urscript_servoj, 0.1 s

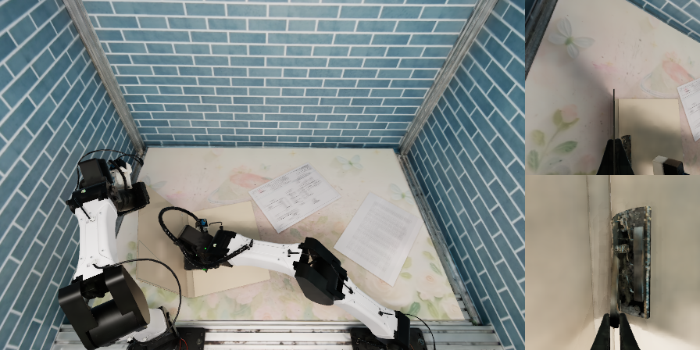R joints 70 143 122 -39 4 59, 222 258 34, 24 45 -86, 21 -89 -40, 8. L joints 26 81 72 -49 24 -1, 344 393 204, 61 -15 -78, 22 -91 35, 3. Camera -130 55 896, 63 -1 -78, 0 -100 1
servoj([1.2138, 2.5010, 2.1377, -0.6780, 0.0751, 1.0311]) # right
rq_move(234) # right
servoj([0.4540, 1.4113, 1.2535, -0.8602, 0.4158, -0.0147]) # left
rq_move(248) # left

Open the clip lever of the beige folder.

servoj([1.2108, 2.4747, 2.1284, -0.6539, 0.0777, 1.0462]) # right
rq_move(255) # right
rq_move(255) # left
